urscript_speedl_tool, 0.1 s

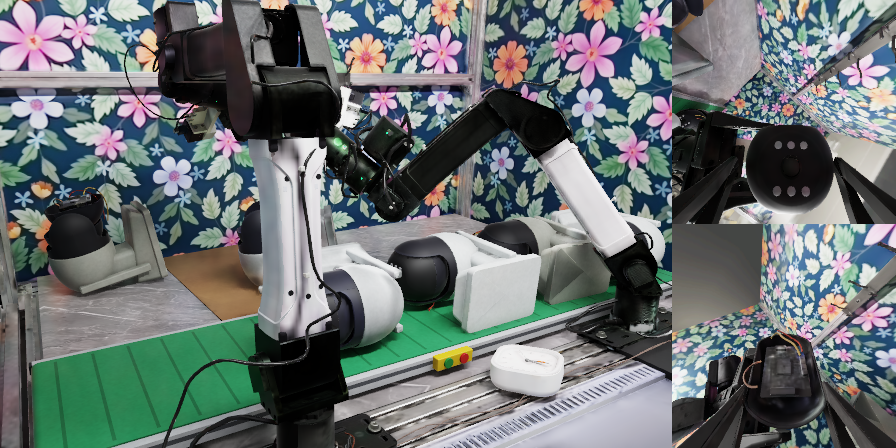R -84 66 956, -75 -59 30, -17 60 78, 73. L -129 49 948, 51 20 84, -48 -75 46, 96. Camera 411, 0 27 96, 100 -1 0

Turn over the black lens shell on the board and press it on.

speedl(in_tool([0.003, -0.001, -0.001, 0.00, 0.00, 0.00]), a=5) # right
rq_move(78) # right
speedl(in_tool([0.004, -0.002, -0.002, 0.00, 0.00, 0.00]), a=5) # left
rq_move(0) # left
